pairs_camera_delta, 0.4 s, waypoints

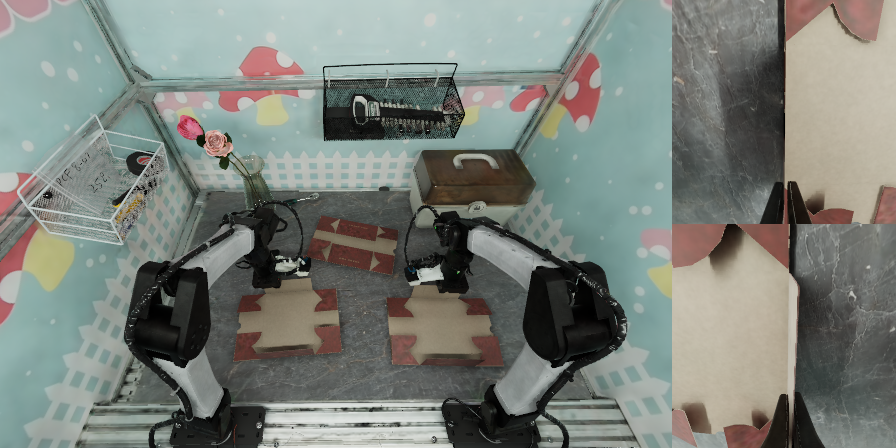R 294 180 798, 1 68 73, 3 -73 68, 1. L -167 167 807, 14 64 75, 8 75 -65, 2. Camera 797, 0 -62 -78

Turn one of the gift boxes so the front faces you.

R: position x=+53 y=-21 z=+5 rotation rx=+2.5 ry=+8.7 rz=+11.1 grip=-1 | L: position x=-24 y=+4 z=-9 rotation rx=+0.8 ry=-10.9 rz=-12.9 grip=-2
